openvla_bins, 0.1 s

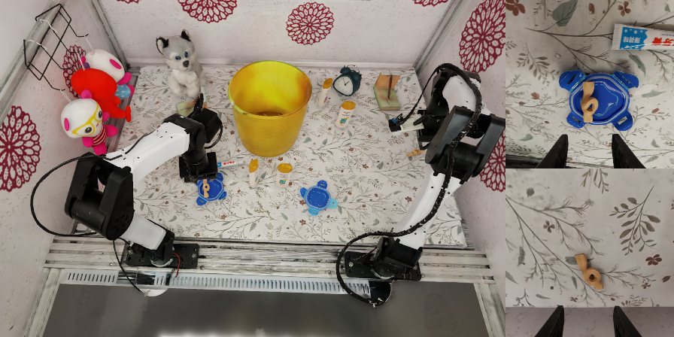R 539 -88 963, 15 55 82, 16 -83 53, 41. L -147 31 894, 1 49 87, 99 -14 7, 39. Camera 873, -1 -49 -87

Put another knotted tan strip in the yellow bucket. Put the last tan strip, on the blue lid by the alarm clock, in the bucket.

129 132 135 129 128 128 114 127 133 135 128 128 128 109
